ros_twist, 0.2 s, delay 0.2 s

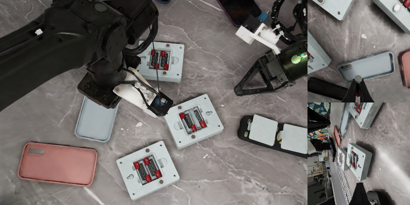R 282 -132 72, -27 80 -53, 33 -44 -83, 0. L 272 107 85, 2 1 -100, -85 52 -1, 9. Camera 11 13 723, 35 3 -94, 1 -100 -3

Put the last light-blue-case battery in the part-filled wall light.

right_twist: {linear: {x: 0.000, y: 0.000, z: 0.000}, angular: {x: 0.00, y: 0.00, z: 0.00}}
right_gripper: {position: 0.000}
left_twist: {linear: {x: -0.026, y: -0.125, z: -0.005}, angular: {x: -0.09, y: 0.08, z: -0.44}}
left_gripper: {position: 0.002}
